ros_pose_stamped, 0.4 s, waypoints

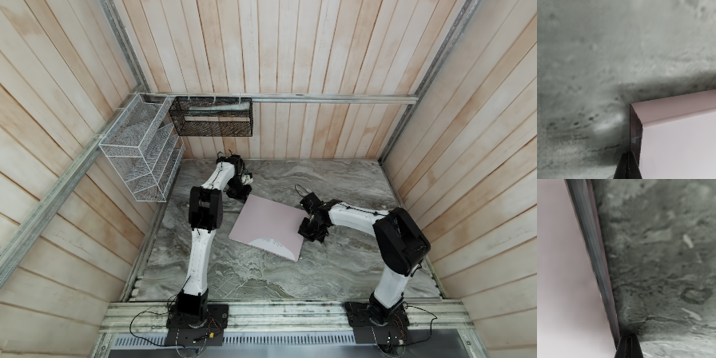R 275 -92 14, 3 23 -97, -44 -87 -22, 0. L 464 174 13, -9 -28 -96, -35 -89 29, 0. Camera -126 72 876, 65 -1 -76, -1 -100 1
right_pose: {position: {x: 0.2749, y: -0.0915, z: 0.0142}, orientation: {x: -0.967, y: 0.226, z: 0.011, w: 0.115}}
right_gripper: {position: 0.0000}
left_pose: {position: {x: 0.4641, y: 0.1735, z: 0.0134}, orientation: {x: 0.972, y: -0.181, z: -0.018, w: 0.145}}
left_gripper: {position: 0.0000}

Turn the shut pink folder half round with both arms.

right_pose: {position: {x: 0.2710, y: -0.0915, z: 0.0181}, orientation: {x: -0.966, y: 0.229, z: 0.003, w: 0.118}}
left_pose: {position: {x: 0.4591, y: 0.1631, z: 0.0153}, orientation: {x: 0.968, y: -0.194, z: -0.024, w: 0.160}}
